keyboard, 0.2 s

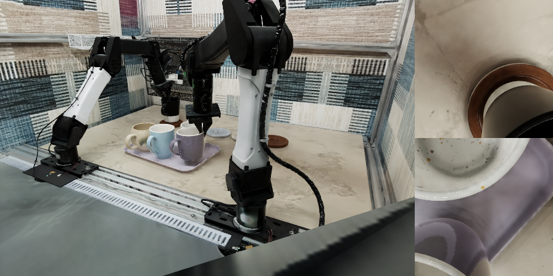R -15 291 757, -1 97 26, 99 -3 13, 6. L -190 284 1178, 28 95 13, 59 -6 -80, 6. Camera 395, 0 38 93, 100 0 0

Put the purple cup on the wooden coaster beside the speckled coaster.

R> x6 L> r1 x6
